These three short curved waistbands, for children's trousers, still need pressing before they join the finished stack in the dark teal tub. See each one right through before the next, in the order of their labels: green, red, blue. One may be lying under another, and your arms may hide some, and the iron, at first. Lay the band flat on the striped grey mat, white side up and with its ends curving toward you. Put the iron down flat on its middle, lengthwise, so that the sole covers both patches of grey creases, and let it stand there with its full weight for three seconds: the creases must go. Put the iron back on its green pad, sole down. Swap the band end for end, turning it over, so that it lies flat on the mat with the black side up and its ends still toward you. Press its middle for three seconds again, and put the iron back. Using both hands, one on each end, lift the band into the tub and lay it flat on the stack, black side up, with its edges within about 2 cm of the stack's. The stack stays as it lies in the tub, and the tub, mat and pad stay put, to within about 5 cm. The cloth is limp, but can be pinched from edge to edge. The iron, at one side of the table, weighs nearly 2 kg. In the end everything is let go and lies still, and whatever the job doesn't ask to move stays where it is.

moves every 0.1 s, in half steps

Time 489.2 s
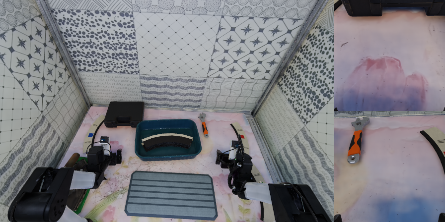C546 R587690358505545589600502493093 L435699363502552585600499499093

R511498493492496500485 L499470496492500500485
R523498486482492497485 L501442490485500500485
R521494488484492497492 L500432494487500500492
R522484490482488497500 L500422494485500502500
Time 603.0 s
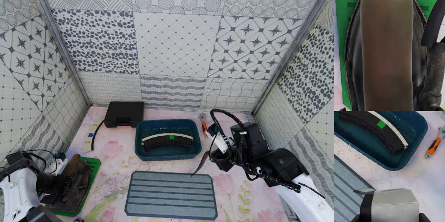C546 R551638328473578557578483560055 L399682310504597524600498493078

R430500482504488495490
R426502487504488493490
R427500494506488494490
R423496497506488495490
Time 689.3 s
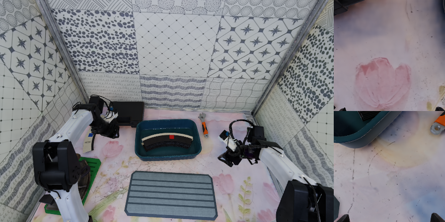C546 R578681350460583539571501571078 L436680375517596524594492468078

R557498465522518515500 L399492481495452509500
R557500465523518513500 L400494479495452509500
R558500464523516513500 L401500475493452508500
R556502461524514512500 L401504473493452510500
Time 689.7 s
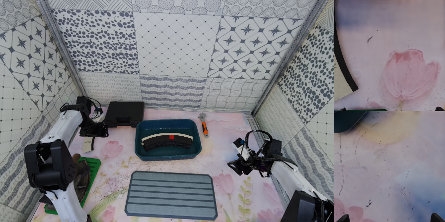C546 R592685342461577550582503558078 L419680374508597525600493494078

R551500464524512510500 L411512470491454510500
R541500469522510509500 L422518467491460508500
R531496476521506507500 L437522468491468508500
R514492488518500503500 L456520472494478506500
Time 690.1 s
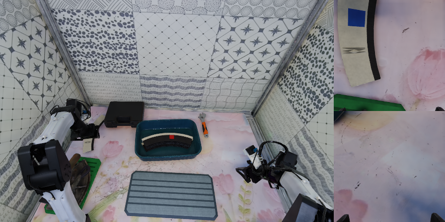C546 R601687336463573558587504549078 L409682370503597522599494513078

R509492490516498503500 L463516478496482507500
R507492490516498503500 L466512481498484508500
R511496487514502502500 L466510483498484508500
R507498485511500504500 L466508483497484510500
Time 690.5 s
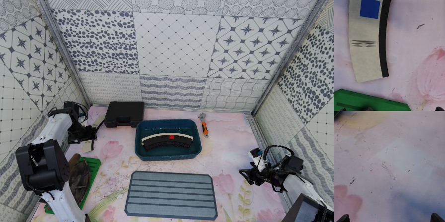C546 R604687335464571561588504548078 L406685369502598521598494519078

R504494489512500502500 L467506484499486510500
R505494491512500502500 L469508484498486508500
R504496489512500502500 L470508482498486508500
R504496489512500502500 L469504484500488508500
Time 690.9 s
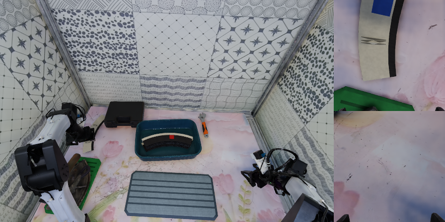C546 R606688333465569563589504545078 L403686367500598520597495526078

R500496492510498501500 L475504486500490508500
R495494496510496501500 L479502487498494508500
R490492499508496500500 L482498490500496508500
R490494499508496500500 L484498491500496508500
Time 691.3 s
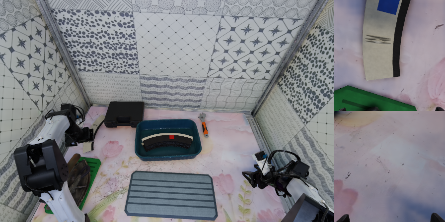C546 R607688332465568564589504545078 L402687367500598519596495527078

R490494499508496500500 L484498491500496508500
R490494499508496500500 L484498491500496508500
R492494500506498500500 L488496492500498506500
R496494501 L491492495
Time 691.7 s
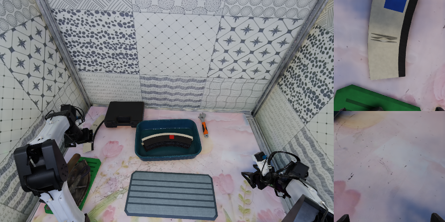C546 R606687332464567565589503546078 L401688366497598518596498529078

R499496502 L496490499
L498490499
L500492500
L502496501
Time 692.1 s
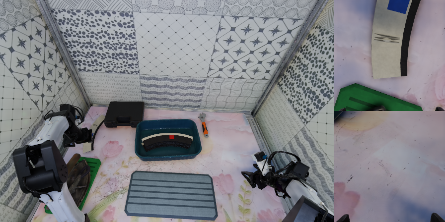C546 R606687332464566566589502546078 L400686366496598519596499529078

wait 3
L500516508
L497532516
L495554524
L493574529
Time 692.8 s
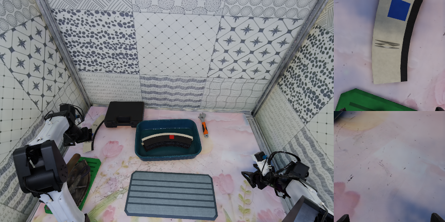C546 R606687332464566566589502546078 L400687367495597522596499529078

L495572524
L496574520494500498500
L496564520
L496564520
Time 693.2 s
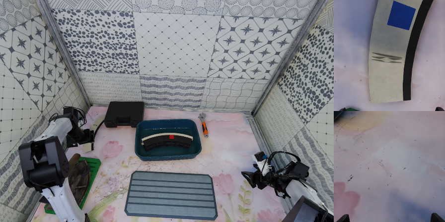C546 R606687332464566566589502546078 L399695371495598521596499529078

L498556514
L500554506
L501550503
L502552501
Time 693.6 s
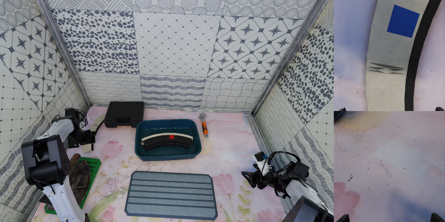C546 R606687332464566566589502546078 L398699372495597522596499529078

L502552501494500498500
L502552501494500498500
L500550500494500498500
L500550500492500498500
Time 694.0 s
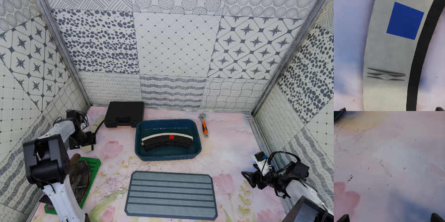C546 R606687332464566566589502546078 L398702372495597522596499529078

L503544499492500498500
L503540497492500498500
L501532496494500498500
L501532496494500498500
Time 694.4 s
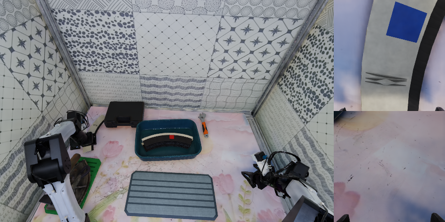C546 R606687332464566566589502546078 L398704373495597522596499529078

L504532495492500498500
L503530497492500498500
L501526496494500498500
L501514498
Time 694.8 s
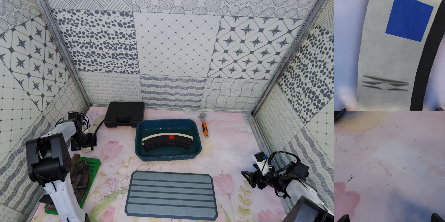C546 R606687332464566566589502546078 L398706372495598520596499529078

L501510498
L501510498
L501510498
L501510498
L501512498
L501510498
L501510498
L501510498
L501510498
L501510498
L501508498498500499492
L501504498498500499492
L503504499499500497484
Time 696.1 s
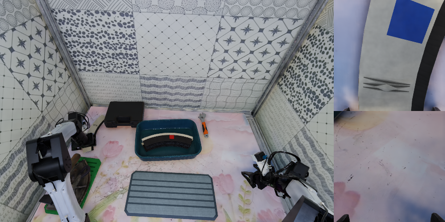C546 R606687332464566566589502546079 L398706373495598521596499529069

L503504497497500497484
L504504495497500497484
L504504493497500497484
L503474497497500497484
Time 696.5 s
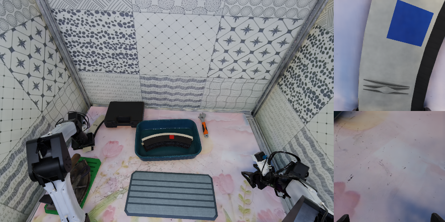C546 R606687332464566566589502546079 L398706373494598521596499529056

L504444499494500498484
L504402508499508497492
L506362514504514499492
L508338515512522502492
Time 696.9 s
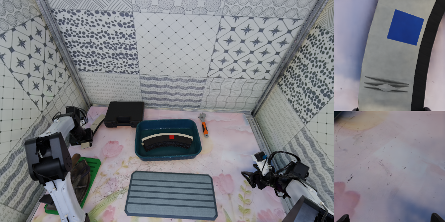C546 R606687332464566566589502546079 L397697376495598520596500527056

L512330510516526501490
L517322505522528503490
L518354497520522502490
L521346498525524501490
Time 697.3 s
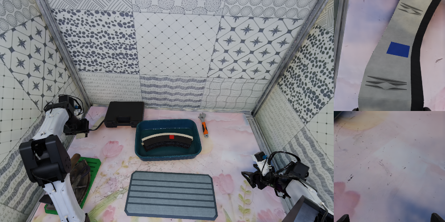C546 R606687332464566566589502546079 L396681379494596527598501518055

L523338499529526503490
L521360500525524501490
L522344503530526503490
L523332501532528504490
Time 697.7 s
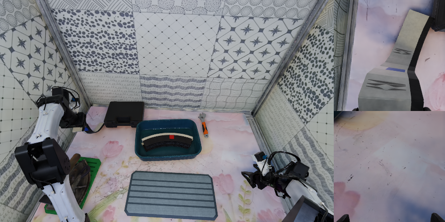C546 R606687332464566566589502546079 L396667382495593535600502510055

L523354499529522503490
L521344498532524506490
L521344494529524507490
L519322500535528509490
